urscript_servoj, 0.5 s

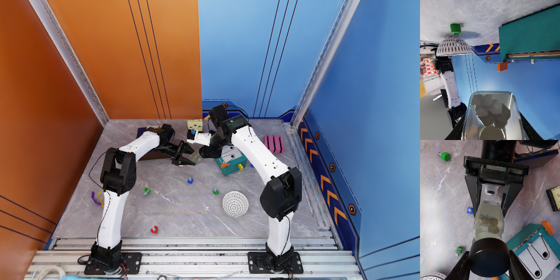R joints 29 110 111 -66 -19 -50, 371 -41 219, 20 47 -86, 98 -16 14, 41. L joints -18 135 110 -62 76 -88, 391 12 135, -28 -93 -26, 95 -31 9, 45. Camera -134 -58 879, 65 0 -76, 0 -100 0
servoj([0.5045, 1.9219, 1.9417, -1.1600, -0.3293, -0.8741]) # right
rq_move(141) # right
servoj([-0.3087, 2.3578, 1.9255, -1.0820, 1.3206, -1.5347]) # left
rq_move(131) # left

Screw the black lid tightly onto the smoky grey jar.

servoj([0.5141, 1.9116, 1.8678, -1.0647, -0.3418, -0.8601]) # right
rq_move(170) # right
servoj([-0.3100, 2.3495, 1.9124, -1.0614, 1.3191, -1.5505]) # left
rq_move(160) # left
